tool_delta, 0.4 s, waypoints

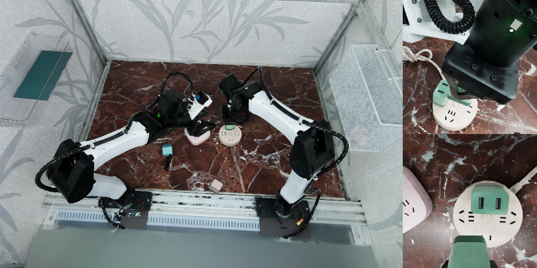R 123 784 471, -9 98 20, 100 8 4, 26. L 35 714 438, 84 45 29, 40 -18 -90, 62. Camera 922, 1 88 47, 100 -1 0

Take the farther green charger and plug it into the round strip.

R495501540492506503474 L498504501497500501501
